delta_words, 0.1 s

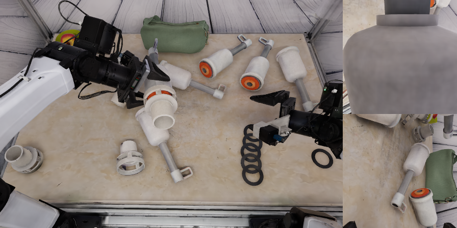R 220 529 280, -74 47 48, -7 -77 64, 78. L -44 475 325, 81 58 6, 54 -78 33, 72. Camera 695, -1 88 47, 100 1 0

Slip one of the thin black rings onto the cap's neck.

R right 66 down 36 near 24 tipnear 20 cw 14 tipright 9 close 1 L left 34 up 5 away 55 tipnear 5 ccw 19 tipleft 7 close 18
